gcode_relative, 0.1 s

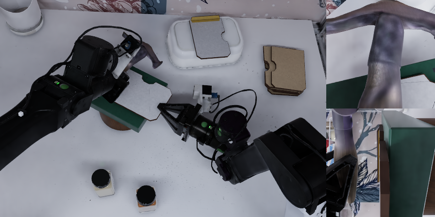R 349 -21 126, 48 87 -1, -1 -1 -100, 5. L 423 92 177, 70 -28 -66, -58 -75 -30, 31. Camera -12 4 833, 45 -3 -89, 1 -100 4

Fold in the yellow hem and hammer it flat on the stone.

T1 G91 G1 X0.0 Y0.0 Z0.0 A0.0 B0.0 C0.0 S0.0
T2 G91 G1 X0.4 Y4.6 Z0.8 A1.4 B-3.6 C-1.7 S0.5
